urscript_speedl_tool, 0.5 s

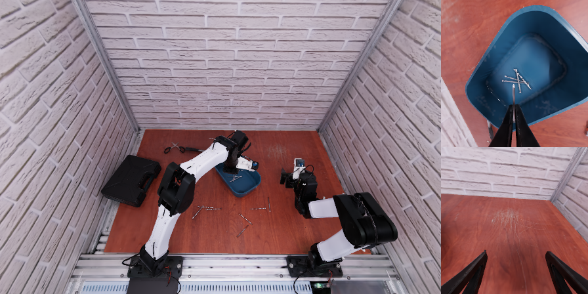R 365 791 503, 8 36 93, 99 -10 -5, 89. L 77 777 507, 19 96 22, -21 26 -94, 2. Camera 882, 1 77 64, 100 -1 0

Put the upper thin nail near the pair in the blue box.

speedl(in_tool([0.000, 0.000, 0.000, 0.00, 0.00, 0.00]), a=5) # right
rq_move(0) # right
speedl(in_tool([-0.001, 0.000, 0.002, 0.02, 0.01, 0.01]), a=5) # left
rq_move(251) # left
